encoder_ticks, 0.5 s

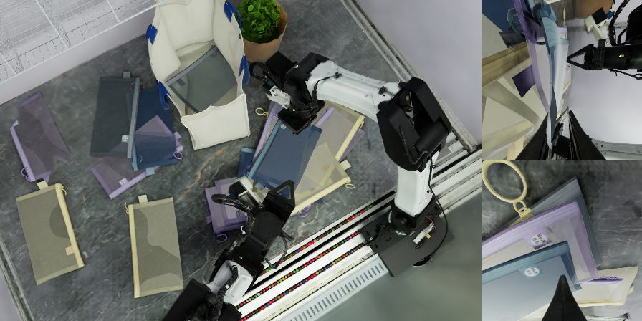R joints 15 115 80 -62 0 -1, 333 -221 32, -10 -3 -99, 25 -97 0, 0. L joints -65 105 34 48 -5 -91, 201 -97 73, 45 -80 -40, 21 -34 92, 24. Camera 102 87 1010, 22 -13 -97, -51 -86 0
2214,3352,2962,1346,2049,2037,0,1310,3239,2437,2592,1993,1010,24

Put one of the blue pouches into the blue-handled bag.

2219,3359,2951,1345,2046,2037,0,1319,3255,2423,2652,1998,1026,6
